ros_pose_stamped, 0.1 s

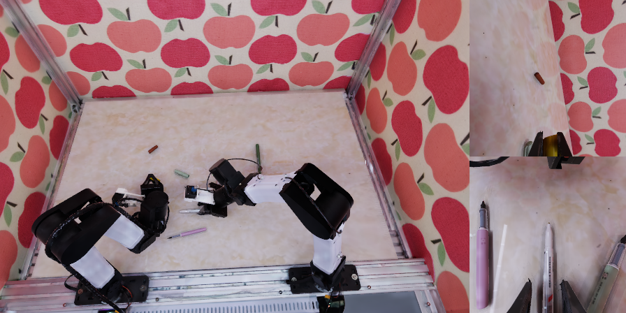R 230 52 27, -1 69 -72, 100 0 -1, 28. L 321 215 76, 94 24 -23, 28 -17 95, 13. Camera -137 -44 913, 53 -2 -84, -5 -100 -1
right_pose: {position: {x: 0.2302, y: 0.0517, z: 0.0272}, orientation: {x: -0.658, y: -0.654, z: -0.260, w: 0.269}}
right_gripper: {position: 0.0284}
left_pose: {position: {x: 0.3209, y: 0.2148, z: 0.0757}, orientation: {x: 0.552, y: 0.559, z: 0.530, w: 0.320}}
left_gripper: {position: 0.0127}

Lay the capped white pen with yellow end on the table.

right_pose: {position: {x: 0.2330, y: 0.0526, z: 0.0136}, orientation: {x: -0.660, y: -0.649, z: -0.267, w: 0.267}}
right_gripper: {position: 0.0260}
left_pose: {position: {x: 0.3209, y: 0.2146, z: 0.0757}, orientation: {x: 0.552, y: 0.558, z: 0.530, w: 0.320}}
left_gripper: {position: 0.0000}
